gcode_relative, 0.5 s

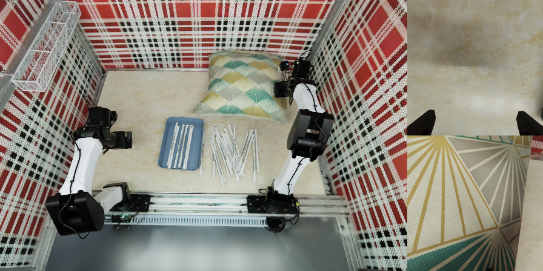R 501 -368 141, 62 10 -78, 16 -99 0, 0. L 223 331 126, 36 2 -93, 8 -100 0, 86. Camera -186 -32 944, 48 1 -88, 1 -100 -1

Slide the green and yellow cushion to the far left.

T1 G91 G1 X9.0 Y73.2 Z-1.3 A0.4 B-2.6 C3.3 S0.0
T2 G91 G1 X-0.3 Y0.1 Z-0.1 A0.0 B0.0 C0.0 S87.0
